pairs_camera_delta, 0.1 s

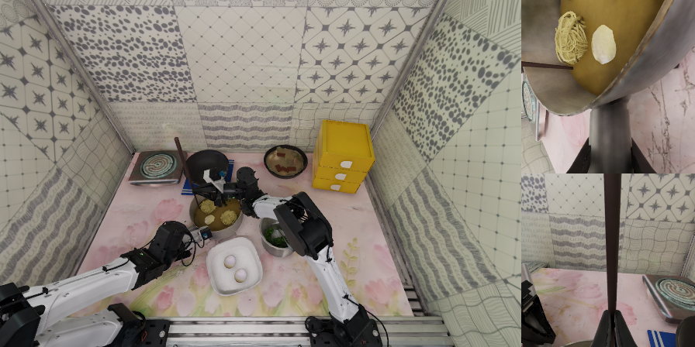R -222 60 764, -100 1 -8, -5 -81 58, 6. L -267 216 780, 1 -11 99, 33 94 10, 30. Camera 800, 1 -63 -78

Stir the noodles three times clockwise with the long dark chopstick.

R: position x=+27 y=-27 z=+23 rotation rx=+0.4 ry=+2.1 rz=+2.6 grip=-6 | L: position x=+0 y=+2 z=+1 rotation rx=-0.8 ry=-0.3 rz=-0.1 grip=-30
